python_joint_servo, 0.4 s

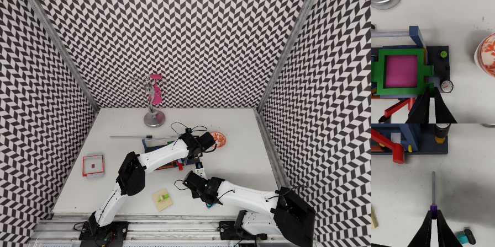R joints 59 72 36 -35 21 46, 178 -124 49, 45 8 -89, 16 -99 0, 11. L joints -57 135 123 -65 -28 -62, 348 -77 88, 49 9 -86, 16 -99 -1, 7. Camera -107 -60 880, 63 0 -77, 0 -100 -1
right.servo_j([1.029, 1.248, 0.622, -0.608, 0.359, 0.799])
right.gripper.move(0.011)
left.servo_j([-0.988, 2.353, 2.144, -1.131, -0.492, -1.088])
left.gripper.move(0.007)

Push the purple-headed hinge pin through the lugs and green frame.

right.servo_j([1.029, 1.248, 0.622, -0.607, 0.359, 0.800])
right.gripper.move(0.001)
left.servo_j([-0.990, 2.363, 2.162, -1.144, -0.494, -1.100])
left.gripper.move(0.022)
